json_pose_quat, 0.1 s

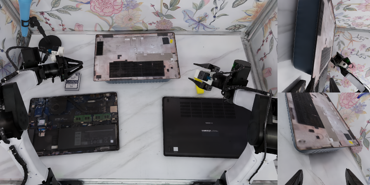R 463 -235 102, 55 78 -30, 76 -31 57, 58. L 485 250 113, 40 -88 -26, 12 -23 97, 21. Camera 1 -5 862, 43 0 -90, 1 -100 0
{"right": {"position": [0.463, -0.235, 0.102], "rotation": [0.091, -0.561, -0.579, -0.585], "gripper": 0.058}, "left": {"position": [0.485, 0.250, 0.113], "rotation": [0.596, 0.773, 0.174, 0.127], "gripper": 0.021}}

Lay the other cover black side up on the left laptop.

{"right": {"position": [0.506, -0.222, 0.133], "rotation": [0.001, -0.351, -0.657, -0.667], "gripper": 0.059}, "left": {"position": [0.557, 0.245, 0.098], "rotation": [0.599, 0.743, 0.227, 0.196], "gripper": 0.020}}
